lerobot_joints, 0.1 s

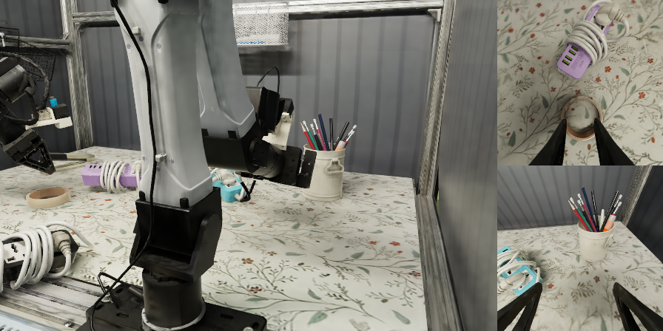R joints -4 85 17 49 -2 3, 374 -321 105, 94 -3 -34, -5 -100 -6, 94. L joints -25 66 33 -22 0 7, 264 184 83, 51 -24 -83, -50 -86 -5, 37. Camera -300 -512 298, 90 35 -26, 36 -93 0
{"right_j1.pos": -4.3, "right_j2.pos": 85.1, "right_j3.pos": 17.2, "right_j4.pos": 48.8, "right_j5.pos": -1.9, "right_j6.pos": 3.2, "right_grip.pos": 100, "left_j1.pos": -24.8, "left_j2.pos": 66.4, "left_j3.pos": 33.2, "left_j4.pos": -22.2, "left_j5.pos": 0.4, "left_j6.pos": 6.5, "left_grip.pos": 39}

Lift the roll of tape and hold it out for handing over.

{"right_j1.pos": -4.3, "right_j2.pos": 85.1, "right_j3.pos": 17.2, "right_j4.pos": 48.8, "right_j5.pos": -1.9, "right_j6.pos": 3.2, "right_grip.pos": 100, "left_j1.pos": -28.2, "left_j2.pos": 69.9, "left_j3.pos": 36.1, "left_j4.pos": -27.2, "left_j5.pos": 0.8, "left_j6.pos": 5.1, "left_grip.pos": 38}
